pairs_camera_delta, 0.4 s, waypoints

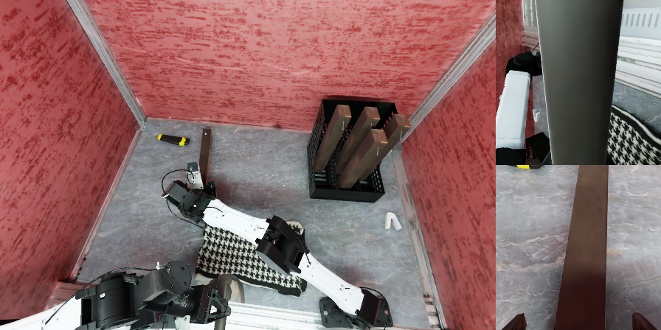R -177 73 887, -7 -35 94, 99 -12 3, 69. L -59 333 547, 76 47 44, -63 40 66, 28. Camera 853, -1 -52 -85

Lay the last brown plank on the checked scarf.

R: position x=+0 y=+13 z=+25 rotation rx=+0.1 ry=-0.2 rz=+0.1 grip=+1 | L: position x=+0 y=+0 z=+0 grip=-28
